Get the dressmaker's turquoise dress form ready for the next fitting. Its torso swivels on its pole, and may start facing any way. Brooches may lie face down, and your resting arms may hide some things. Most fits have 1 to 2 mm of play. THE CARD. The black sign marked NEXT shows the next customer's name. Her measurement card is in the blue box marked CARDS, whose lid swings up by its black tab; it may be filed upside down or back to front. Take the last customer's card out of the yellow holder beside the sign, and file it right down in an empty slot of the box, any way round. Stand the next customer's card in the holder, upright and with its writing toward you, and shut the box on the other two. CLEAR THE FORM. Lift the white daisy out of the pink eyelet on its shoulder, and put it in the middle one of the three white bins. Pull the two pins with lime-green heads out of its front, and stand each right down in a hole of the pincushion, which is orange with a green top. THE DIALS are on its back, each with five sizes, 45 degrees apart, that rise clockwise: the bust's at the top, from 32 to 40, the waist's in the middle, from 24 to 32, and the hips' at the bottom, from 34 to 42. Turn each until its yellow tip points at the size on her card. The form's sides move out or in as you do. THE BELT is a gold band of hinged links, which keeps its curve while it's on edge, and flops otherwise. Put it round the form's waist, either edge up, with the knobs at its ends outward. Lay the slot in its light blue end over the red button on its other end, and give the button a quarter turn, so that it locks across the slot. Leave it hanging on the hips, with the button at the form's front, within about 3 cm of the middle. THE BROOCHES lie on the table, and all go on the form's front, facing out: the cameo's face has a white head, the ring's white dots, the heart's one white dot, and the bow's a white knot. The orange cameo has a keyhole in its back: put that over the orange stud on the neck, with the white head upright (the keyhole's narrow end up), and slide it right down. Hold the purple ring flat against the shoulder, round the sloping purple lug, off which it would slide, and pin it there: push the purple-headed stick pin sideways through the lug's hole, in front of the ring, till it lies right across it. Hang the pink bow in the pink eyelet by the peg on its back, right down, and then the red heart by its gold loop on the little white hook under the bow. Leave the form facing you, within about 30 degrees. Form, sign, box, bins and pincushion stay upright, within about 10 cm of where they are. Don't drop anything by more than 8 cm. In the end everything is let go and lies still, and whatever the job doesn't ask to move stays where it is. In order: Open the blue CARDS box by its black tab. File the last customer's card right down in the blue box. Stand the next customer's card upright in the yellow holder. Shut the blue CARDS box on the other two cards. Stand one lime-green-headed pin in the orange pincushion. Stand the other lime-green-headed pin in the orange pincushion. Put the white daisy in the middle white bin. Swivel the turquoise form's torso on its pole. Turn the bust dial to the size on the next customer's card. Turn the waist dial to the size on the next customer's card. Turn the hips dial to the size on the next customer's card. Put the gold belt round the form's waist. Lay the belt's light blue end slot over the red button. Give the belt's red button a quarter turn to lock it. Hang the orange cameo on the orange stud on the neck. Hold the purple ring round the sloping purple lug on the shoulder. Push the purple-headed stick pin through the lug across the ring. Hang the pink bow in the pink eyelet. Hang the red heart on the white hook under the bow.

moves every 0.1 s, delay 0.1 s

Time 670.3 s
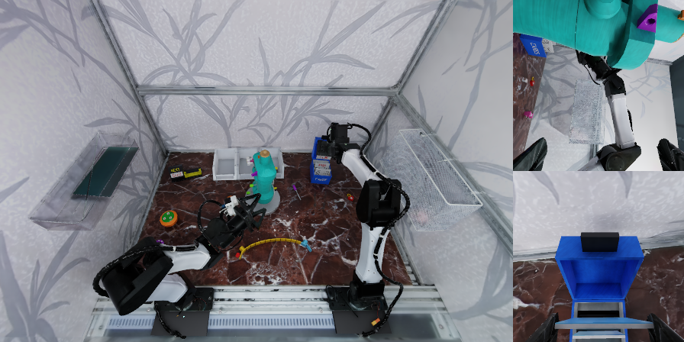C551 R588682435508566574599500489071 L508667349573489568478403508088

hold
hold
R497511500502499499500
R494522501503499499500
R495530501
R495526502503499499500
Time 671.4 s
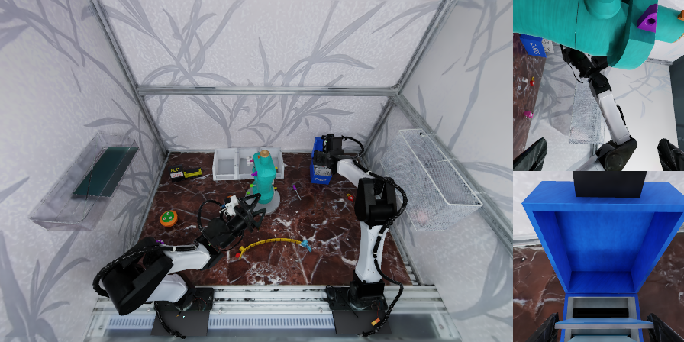C551 R587699435508567574599500489071 L508667349573489568478403508088

R498513503503500499500
R498515502
R498516501
R498515499
R498513499
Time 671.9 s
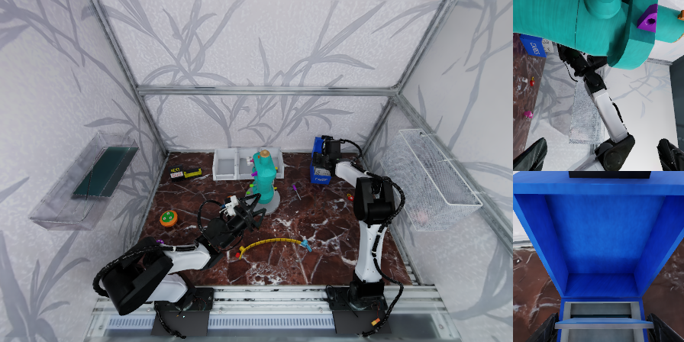C551 R587702436508565576599500489071 L508667349573489568478403508088

R497511499
R497512499
R497512499
R497510499
R497507499
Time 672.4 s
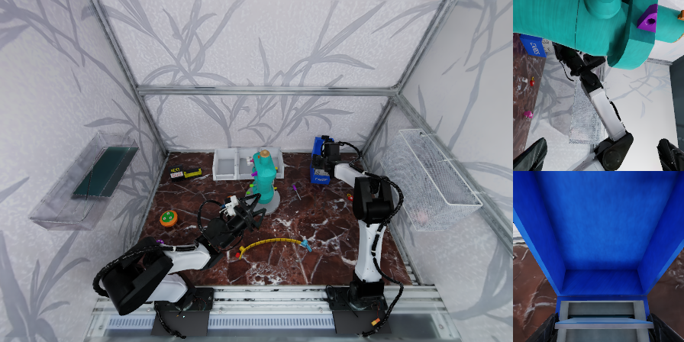C551 R587705436508565576599500489071 L508667349573489568478403508088

R497507498
R497507498
R497507498
R498507498
R499507497
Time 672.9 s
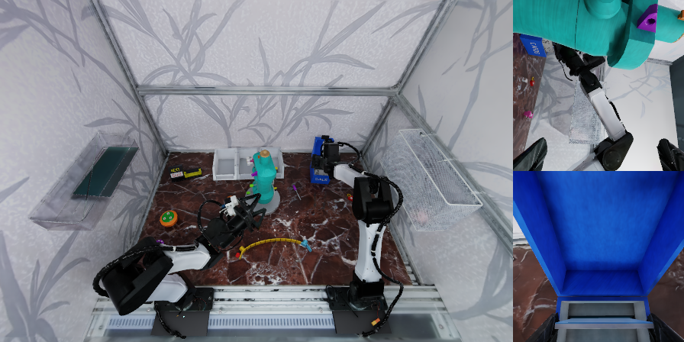C551 R587705436509563577599500488071 L508667349573489568478403508088

R499507497
R499506497
R499506497
R499506497
R499506497498499500517
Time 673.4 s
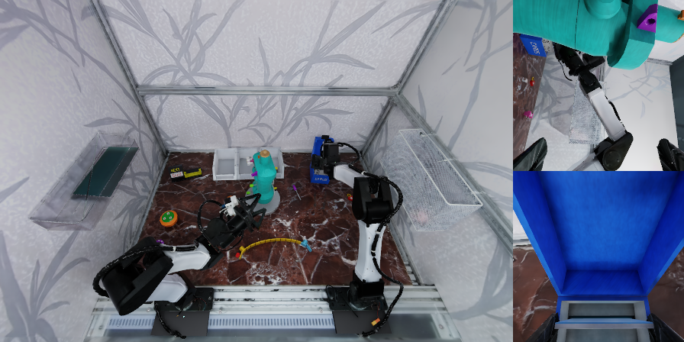C551 R587705436509563577599500488071 L508667349573489568478403508088

R499506497498499500517
R499504498498499500511
hold
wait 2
R500490492
R499482485
